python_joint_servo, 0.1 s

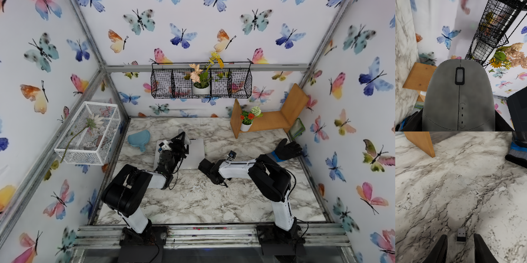R joints 51 119 69 -39 57 87, 333 -122 45, 65 -53 -55, -63 -78 1, 32. L joints -24 96 30 69 -1 -105, 408 126 203, 92 -39 5, 5 25 97, 62. Camera -119 65 884, 64 -1 -77, -1 -100 0
right.servo_j([0.882, 2.072, 1.206, -0.676, 1.003, 1.517])
right.gripper.move(0.032)
left.servo_j([-0.411, 1.683, 0.526, 1.213, -0.023, -1.837])
left.gripper.move(0.062)

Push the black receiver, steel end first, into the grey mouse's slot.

right.servo_j([0.895, 2.109, 1.211, -0.716, 1.065, 1.596])
left.gripper.move(0.051)
